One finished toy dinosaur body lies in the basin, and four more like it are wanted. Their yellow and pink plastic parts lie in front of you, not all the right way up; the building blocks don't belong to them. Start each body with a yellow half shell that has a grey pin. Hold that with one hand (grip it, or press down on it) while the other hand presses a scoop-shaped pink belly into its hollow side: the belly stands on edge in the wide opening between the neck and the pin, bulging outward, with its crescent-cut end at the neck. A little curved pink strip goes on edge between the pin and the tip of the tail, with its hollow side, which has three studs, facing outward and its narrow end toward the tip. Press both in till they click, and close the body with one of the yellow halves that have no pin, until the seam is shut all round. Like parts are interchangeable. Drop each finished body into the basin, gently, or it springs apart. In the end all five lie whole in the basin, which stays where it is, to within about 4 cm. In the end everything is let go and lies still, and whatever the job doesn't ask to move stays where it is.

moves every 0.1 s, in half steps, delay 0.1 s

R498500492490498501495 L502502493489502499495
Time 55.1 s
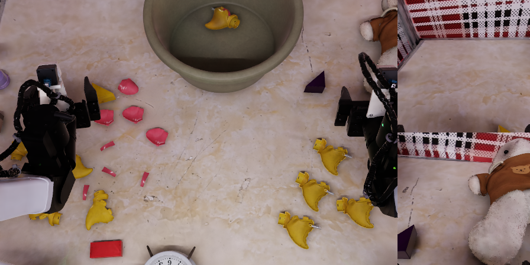C567 R578685350510536593599490493095 L424680354485527595599511513095

R496500483479498499495 L505502486479502497495
R493488479477494498490 L512492483476502487490
R487472481478492495490 L517480485478502477490
R482478476474488494490 L525484485475502467490
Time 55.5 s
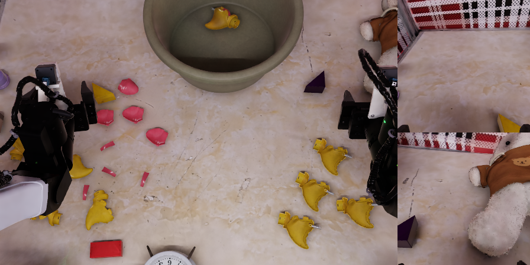C567 R577684348510543590599489495085 L424679352485535593599510512085

R478488469469486493490 L528496481470500462490
R472494464467482490490 L533502475467498459490
R469496458465480490490 L538504470465496457490
R466496455464480488490 L541504465462492456490
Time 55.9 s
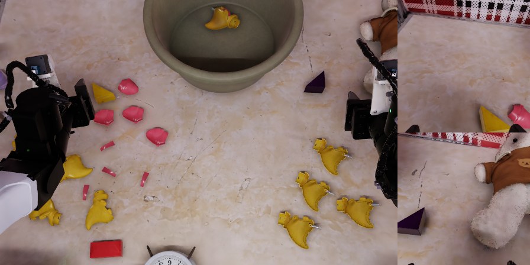C567 R575680345506552585599485502070 L428676350492547588599495512069

R465494451462478487490 L542502461460490454490
R464492445461478485490 L543502456457484453491
R464492441461476483490 L544502452453482454495
R463492433458476482490 L547502449451476454500
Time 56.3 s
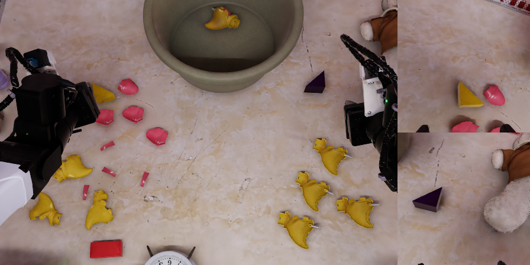C567 R570677339502565576597481515056 L434675346499562578595477519056

R464492431457476478490 L548504445448472455500
R463492427457474476490 L551510442442464457500
R466492422456474472490 L552518437436460460500
R466492416455472468494 L553522433431454464500
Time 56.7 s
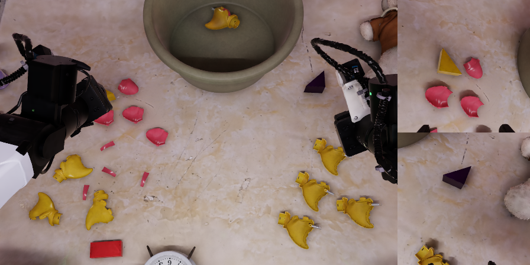C567 R562675332498578563592477532041 L443673341507577563586463536055

R466492414452470465500 L552520429428448469500
R465498412451468461500 L554518427426440475500
R466502407448466457500 L555518422425436482500
R461502411451464454500 L559518432427430489500
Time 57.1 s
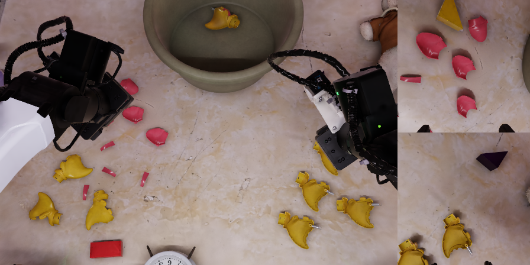C567 R552672322499589546580473553037 L454674336509592539569466564055

R455498419456462455500 L562520441431428495500
R451514428463462458500 L565534463440434501500
R450530434470466462500 L566548475450442506500
R481536449478478470500 L537546476463458509500
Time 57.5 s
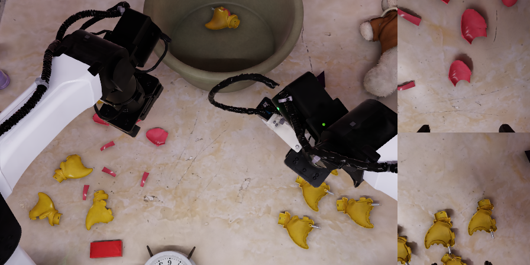C567 R540673312508596529560473575037 L468678334507599515545484588055

R506528467486490479500 L513536478473472509500
R521510484495500487500 L492514475483482506500
R522508488495502489500 L489502480487490505500
R522506488495502489500 L489500482489492505500
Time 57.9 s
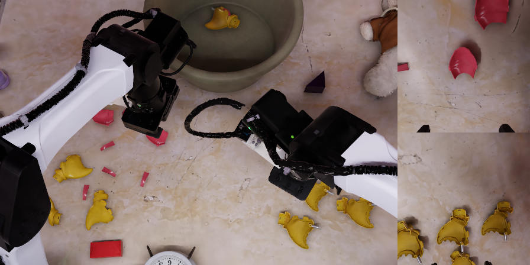C567 R536677308512596524552473581037 L473683333504600506535493594055

R520506489496502491500 L489500482489494507500
R519506487496502491500 L489500482489496507500
R519506487496502491500 L487500483489496507500
R518504489496502491500 L488500484491498504500
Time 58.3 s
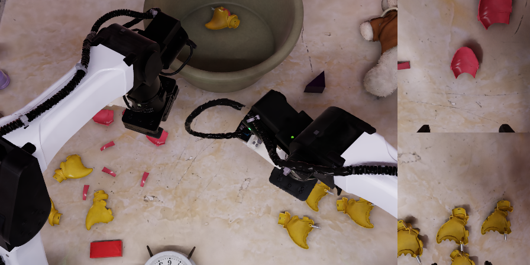C567 R536677308513596524552473581037 L473683333504600505533494594055

R513502493497502495500 L491502488493498504500
R507500496 L494500493
L497500497
hold
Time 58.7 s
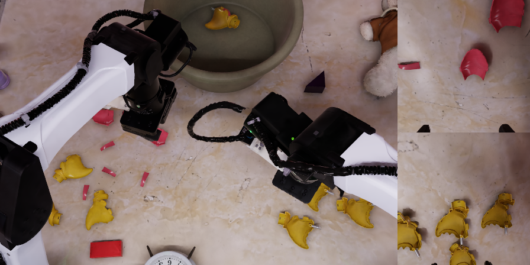C567 R538678307516596522551473581037 L472683331501600501532498595055

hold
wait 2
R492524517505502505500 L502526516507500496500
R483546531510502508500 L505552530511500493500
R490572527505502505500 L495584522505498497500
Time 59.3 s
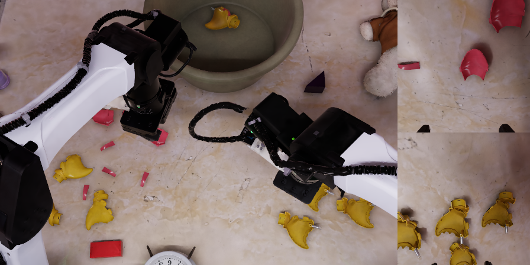C567 R539679307517596522552473581037 L472685331502600502532498595055

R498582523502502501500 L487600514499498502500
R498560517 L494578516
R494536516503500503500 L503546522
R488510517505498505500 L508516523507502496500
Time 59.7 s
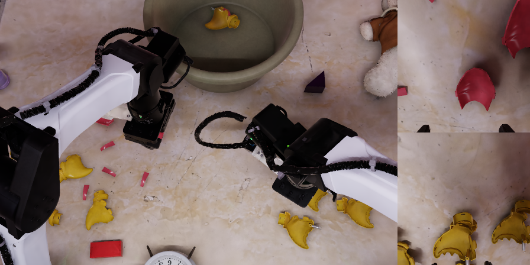C567 R541692308519596519554474580037 L470697332500600498529501596055

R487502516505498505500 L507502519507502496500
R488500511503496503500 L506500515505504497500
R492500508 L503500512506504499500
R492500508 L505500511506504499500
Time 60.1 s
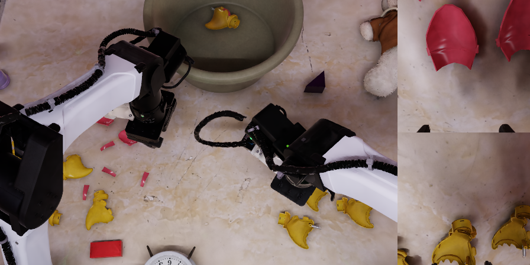C567 R540692309518596520554473580037 L471699333501600499529500596055

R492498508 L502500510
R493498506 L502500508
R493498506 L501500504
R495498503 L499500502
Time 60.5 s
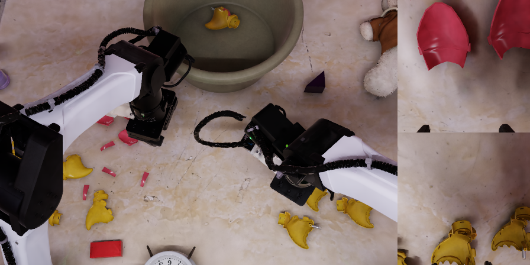C567 R540693309518596520553473580037 L471699335502600501531498595055

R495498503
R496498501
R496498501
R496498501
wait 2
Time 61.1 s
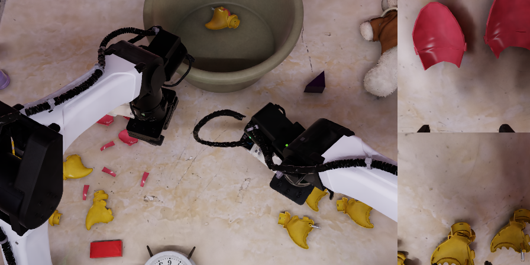C567 R539692310518596521553473580037 L471699335502600502531498595055

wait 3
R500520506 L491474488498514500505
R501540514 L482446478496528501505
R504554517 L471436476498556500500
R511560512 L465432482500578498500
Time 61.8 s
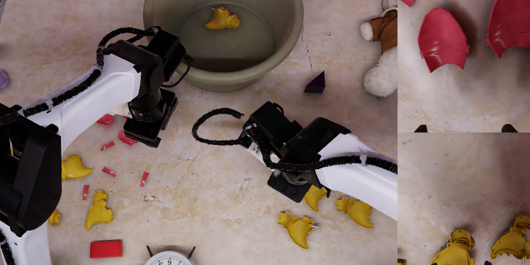C567 R539695311517596521553473580037 L470697334501600501538499592059

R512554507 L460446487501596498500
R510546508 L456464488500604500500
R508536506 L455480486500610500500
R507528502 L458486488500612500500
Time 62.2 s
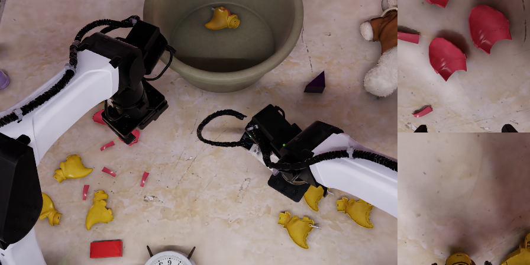C567 R540702313517596521553473580037 L463690333502600501573498569059

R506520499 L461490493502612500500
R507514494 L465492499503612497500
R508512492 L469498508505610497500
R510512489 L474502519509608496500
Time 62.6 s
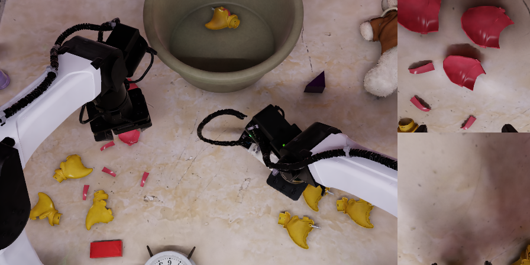C567 R539704315516596522553473580037 L456691331502600497597499524059

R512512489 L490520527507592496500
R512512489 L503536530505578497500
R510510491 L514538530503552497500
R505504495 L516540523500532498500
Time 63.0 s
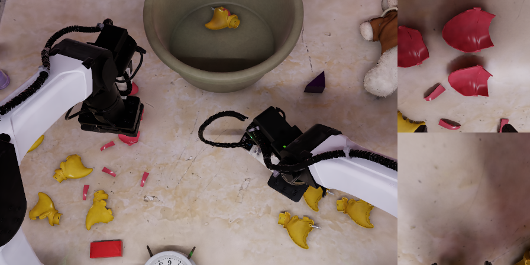C567 R540705314517596521553473580037 L452693333502600497598498482059

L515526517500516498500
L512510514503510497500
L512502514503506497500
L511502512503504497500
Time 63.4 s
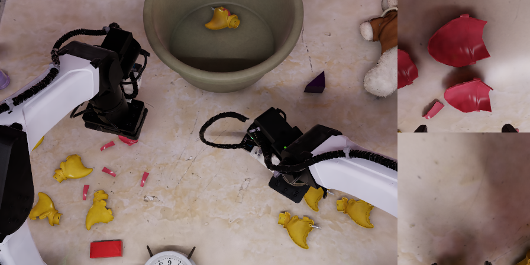C567 R541705313517596521553473580037 L453697334501600495596498473059

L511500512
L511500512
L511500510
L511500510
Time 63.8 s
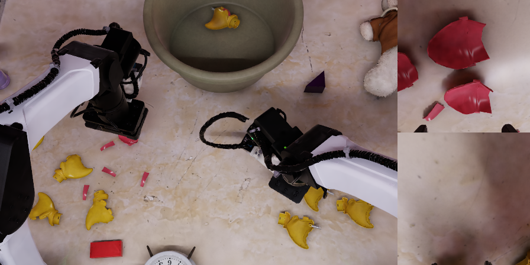C567 R541705313517596521553473580037 L453698334501600496596498472059

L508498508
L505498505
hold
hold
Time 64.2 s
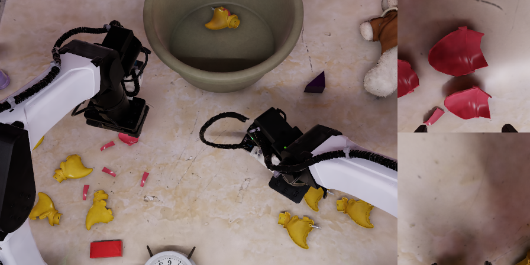C567 R541705313517596521553473580037 L453698336502600497596498472059

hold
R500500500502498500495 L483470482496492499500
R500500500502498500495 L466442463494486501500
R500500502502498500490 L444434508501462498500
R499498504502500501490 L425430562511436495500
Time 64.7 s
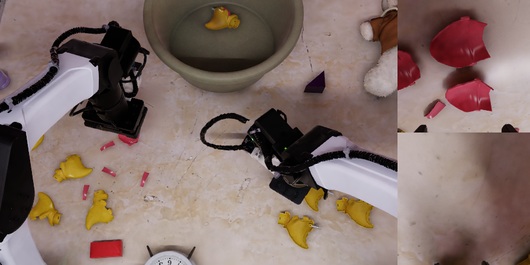C567 R541706313517596520553473581031 L452696334501600495597498474059

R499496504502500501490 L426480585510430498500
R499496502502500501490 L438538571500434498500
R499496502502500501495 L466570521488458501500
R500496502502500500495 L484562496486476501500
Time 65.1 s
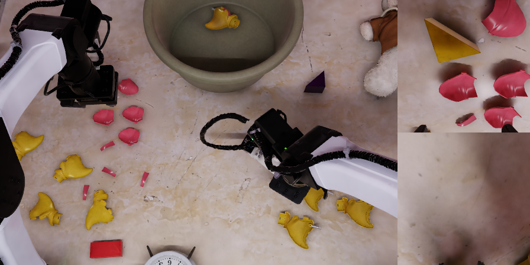C567 R541706313517596521553473581026 L441692347503600502600497505059

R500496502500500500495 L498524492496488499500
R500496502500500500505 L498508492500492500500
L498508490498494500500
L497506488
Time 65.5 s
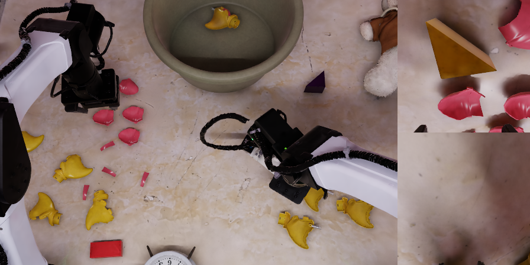C567 R541706313517596521553473581026 L440697348503600499599497511059

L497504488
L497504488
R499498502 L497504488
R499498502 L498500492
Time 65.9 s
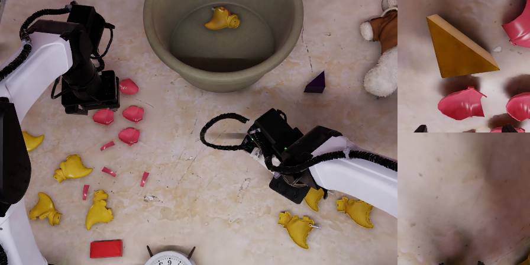C567 R541706313517596521553473581026 L440698347503600498599497512059

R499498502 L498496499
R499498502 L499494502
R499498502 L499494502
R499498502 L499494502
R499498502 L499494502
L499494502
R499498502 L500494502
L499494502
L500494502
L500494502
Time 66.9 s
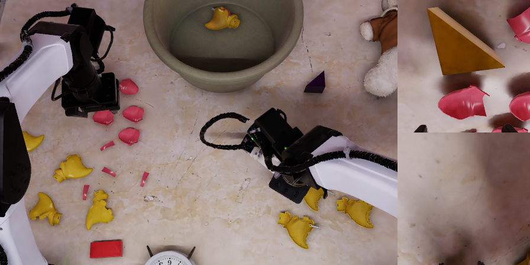C567 R541706313517596521553473581026 L440698346503600498599498513059

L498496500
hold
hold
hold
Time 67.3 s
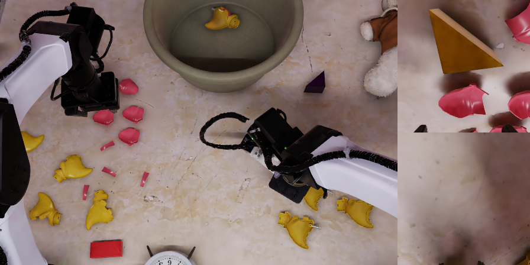C567 R541706313517596521553473581026 L440698346503600498599497513059

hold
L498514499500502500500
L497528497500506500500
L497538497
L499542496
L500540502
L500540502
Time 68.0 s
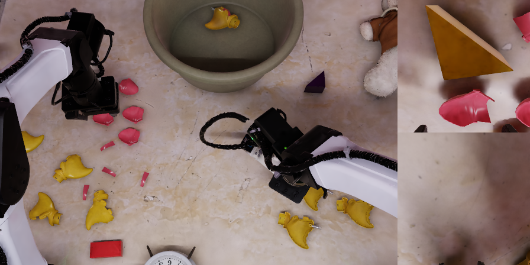C567 R541706313517596521553473581026 L439701346503600499599497512059

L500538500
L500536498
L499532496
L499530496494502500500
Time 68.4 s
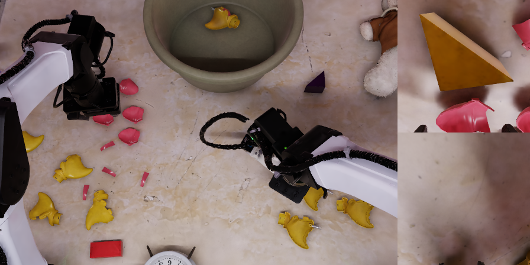C567 R541706313517596521553473581026 L440703347503600501599497511059

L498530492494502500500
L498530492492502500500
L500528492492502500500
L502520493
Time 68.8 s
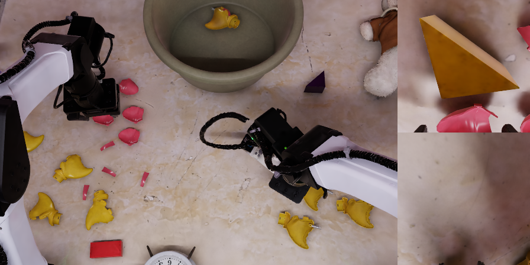C567 R541706313517596521553473581026 L439705346503600500599497511059

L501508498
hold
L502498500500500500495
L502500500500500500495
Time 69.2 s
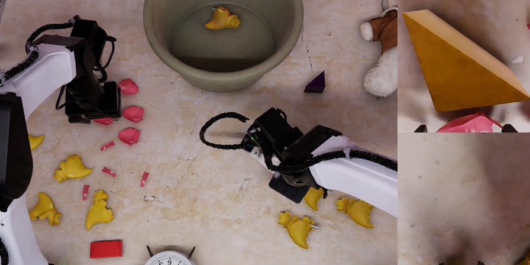C567 R541706313517596521553473581026 L439706346503600498599497511059

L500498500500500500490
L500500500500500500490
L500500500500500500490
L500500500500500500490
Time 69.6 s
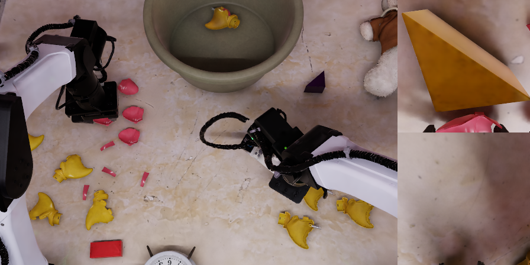C567 R541706313517596521553473581026 L439706346503600498599497511046

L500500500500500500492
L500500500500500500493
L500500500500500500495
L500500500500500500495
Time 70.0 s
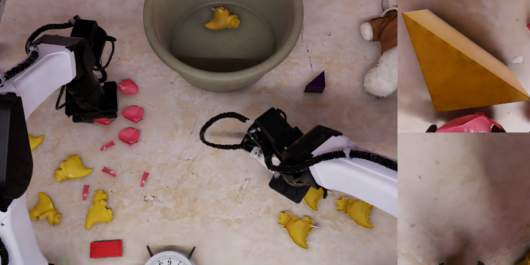C567 R541706313517596521553473581026 L439706346503600498599497511043

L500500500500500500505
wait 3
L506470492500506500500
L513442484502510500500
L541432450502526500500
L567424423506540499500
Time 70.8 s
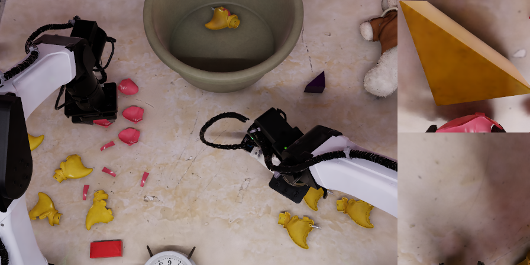C567 R541706313517596521553473581026 L439705344503600497600497509043

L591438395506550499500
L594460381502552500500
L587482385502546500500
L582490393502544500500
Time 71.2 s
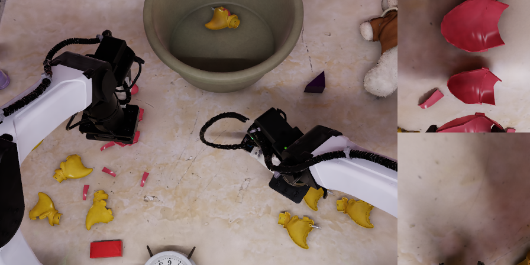C567 R541706313517596521553473581026 L453698328503600497599497483043

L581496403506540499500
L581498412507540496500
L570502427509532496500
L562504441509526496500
